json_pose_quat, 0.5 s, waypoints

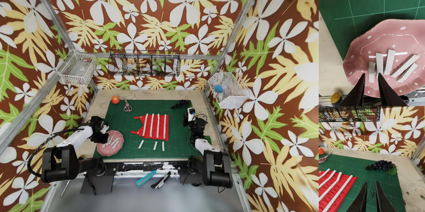R 344 -283 156, 95 24 -21, 24 -97 0, 20. L 182 323 39, 1 1 -100, -11 -99 -1, 25. Camera -119 -60 880, 60 -3 -80, -2 -100 2
{"right": {"position": [0.344, -0.283, 0.156], "rotation": [0.077, -0.772, -0.093, -0.624], "gripper": 0.020}, "left": {"position": [0.182, 0.323, 0.039], "rotation": [0.003, -0.998, 0.057, -0.007], "gripper": 0.025}}

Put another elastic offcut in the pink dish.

{"right": {"rotation": [0.079, -0.771, -0.096, -0.624], "gripper": 0.019}, "left": {"position": [0.181, 0.279, 0.084], "rotation": [0.003, -0.999, 0.054, -0.007]}}
